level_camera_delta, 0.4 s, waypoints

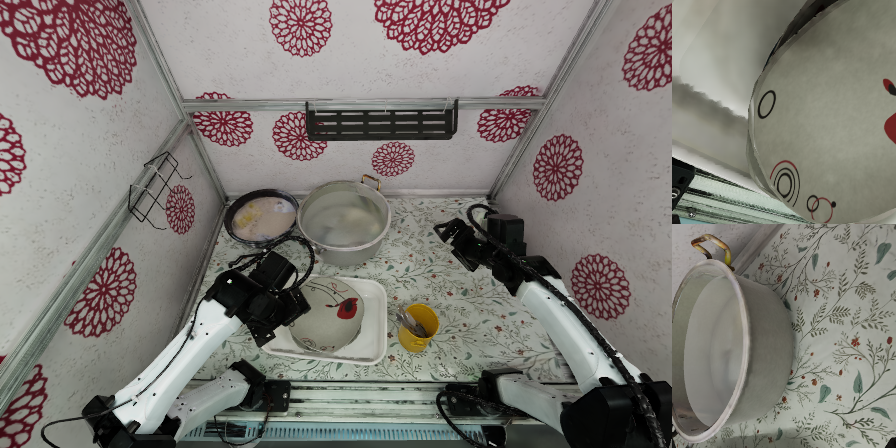R 296 624 462, -32 58 74, 66 71 -27, 94. L -134 679 260, 22 97 13, 81 -26 53, 94. Camera 857, -2 76 64, 100 2 0

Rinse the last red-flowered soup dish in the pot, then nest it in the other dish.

R500500500500500500501 L499499498500500500501
